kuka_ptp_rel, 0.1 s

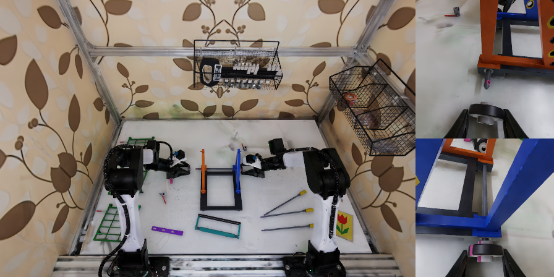R joints 8 125 70 -11 -56 -75, 402 -102 22, 11 86 -50, 98 -1 19, 38. L joints 0 126 73 -27 60 78, 399 165 26, 10 -87 -48, -99 -12 1, 38. Camera -130 63 898, 63 0 -77, 0 -100 0

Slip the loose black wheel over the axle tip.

R: PTP_REL {A1 -0.14, A2 1.37, A3 3.01, A4 -5.08, A5 -0.57, A6 0.05}
R: GRIP(35.9)
L: GRIP(0.0)
